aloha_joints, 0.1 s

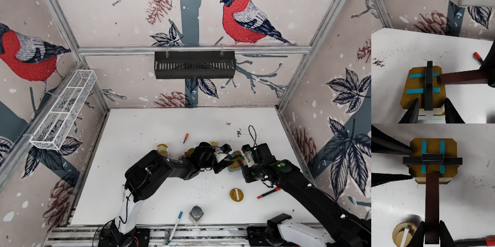R joints 20 62 43 -46 3 4, 235 -225 106, 40 12 -91, 27 -96 0, 16. L joints -49 120 65 36 25 9, 308 -162 91, 24 -91 -34, -97 -26 0, 32. Camera -119 49 883, 64 0 -77, -1 -100 -1
[-0.850, 2.099, 1.127, 0.622, 0.431, 0.154, 0.35, 0.354, 1.080, 0.752, -0.804, 0.044, 0.068, 0.18]

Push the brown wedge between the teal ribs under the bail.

[-0.849, 2.097, 1.124, 0.625, 0.434, 0.154, 0.14, 0.354, 1.080, 0.752, -0.804, 0.044, 0.068, 0.00]
